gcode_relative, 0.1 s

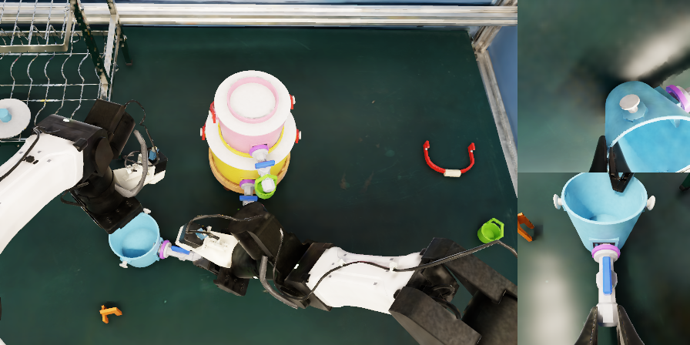R 226 52 43, 22 72 -65, 96 -28 0, 18. L 288 193 66, -8 -7 -99, -72 -69 11, 4. Camera -4 4 866, 43 -6 -90, -3 -100 5

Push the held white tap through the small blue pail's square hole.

T1 G91 G1 X-0.3 Y-0.1 Z0.1 A0.0 B0.0 C0.0 S5.2
T2 G91 G1 X0.0 Y0.0 Z0.0 A0.0 B0.0 C0.0 S0.0
